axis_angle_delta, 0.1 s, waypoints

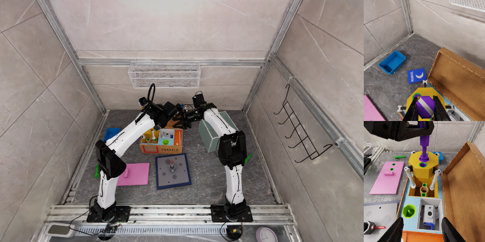R 424 -17 233, -3 90 -44, 100 3 -1, 49. L 417 139 287, 63 56 -54, 66 -75 -1, 19. Camera -131 -48 905, 65 -1 -76, 0 -100 1

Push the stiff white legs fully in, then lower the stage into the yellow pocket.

right position: 0.0 -0.1 0.0; rotation: -0.36 -0.10 -0.93 0.7; gripper: 5.0
left position: -0.4 -0.2 -0.6; rotation: 0.43 -0.67 0.61 2.0; gripper: 0.0
